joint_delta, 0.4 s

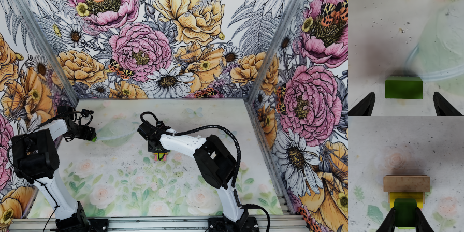R joints 48 118 89 -43 18 45, 345 3 75, 43 2 -90, 0 -100 -2, 28. L joints 16 112 74 -29 11 26, 437 397 57, 44 -7 -90, -20 -98 -2, 82. Camera -139 -58 884, 65 -1 -76, -1 -100 0

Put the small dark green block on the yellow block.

R499518493515497500472 L501533500513501501501
